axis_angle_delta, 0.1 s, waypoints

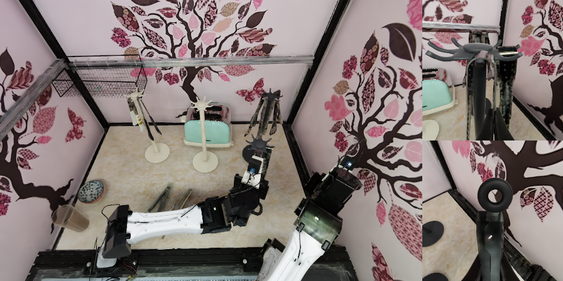R 174 -465 329, 64 -59 -48, -68 -74 0, 18. L 222 -247 341, 88 -47 -4, -47 -88 6, 3. Camera -108 -95 883, 64 0 -77, -2 -100 -2

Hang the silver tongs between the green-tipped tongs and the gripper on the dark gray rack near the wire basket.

right position: 0.0 0.0 0.0; rotation: 0.76 0.64 0.14 0.7; gripper: 0.0
left position: 0.1 0.0 -0.1; rotation: 0.60 0.50 -0.62 0.3; gripper: 2.0
